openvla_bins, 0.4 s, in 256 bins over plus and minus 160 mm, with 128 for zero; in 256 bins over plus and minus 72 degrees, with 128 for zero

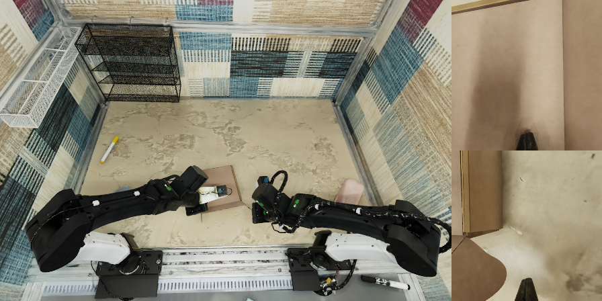R 108 214 876, -34 21 92, 94 1 35, 0. L -72 171 873, 38 22 90, 19 93 -31, 0. Camera 882, 3 -57 -82

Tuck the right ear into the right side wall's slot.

122 130 127 128 128 127 0 128 128 128 128 128 128 0
